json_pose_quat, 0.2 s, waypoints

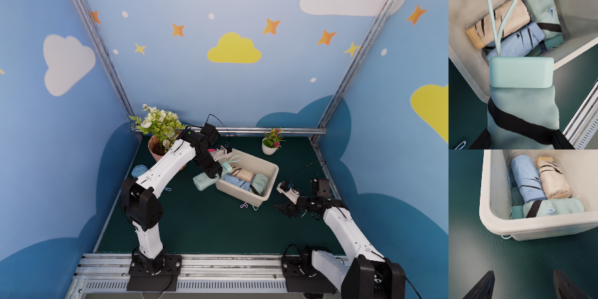R 230 -213 124, 41 64 -65, 84 -54 -1, 60. L 311 72 220, 7 -34 -94, -81 -57 15, 50. Camera -140 40 882, 66 -1 -75, 1 -100 1
{"right": {"position": [0.230, -0.213, 0.124], "rotation": [0.204, -0.799, -0.432, -0.366], "gripper": 0.060}, "left": {"position": [0.311, 0.072, 0.220], "rotation": [0.139, 0.878, -0.445, 0.112], "gripper": 0.050}}

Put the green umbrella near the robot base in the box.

{"right": {"rotation": [0.205, -0.799, -0.432, -0.366]}, "left": {"position": [0.351, 0.040, 0.221], "rotation": [0.120, 0.912, -0.369, 0.134], "gripper": 0.009}}
